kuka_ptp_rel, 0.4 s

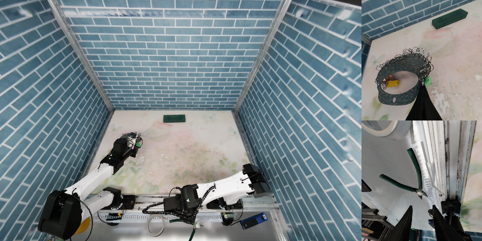R joints 100 79 58 -71 -11 25, -68 -99 112, -18 -6 -98, 95 -26 -16, 38. L joints -13 61 27 -3 -4 10, 312 244 117, 79 -11 -61, -27 -95 -18, 1. Camera -131 -50 894, 65 -1 -76, -1 -100 1

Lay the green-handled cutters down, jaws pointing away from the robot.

R: PTP_REL {A1 3.14, A2 1.11, A3 -3.52, A4 4.02, A5 1.08, A6 3.97}
R: GRIP(31.7)
L: PTP_REL {A1 -5.28, A2 6.28, A3 -3.88, A4 9.36, A5 -4.16, A6 -3.39}
L: GRIP(0.0)
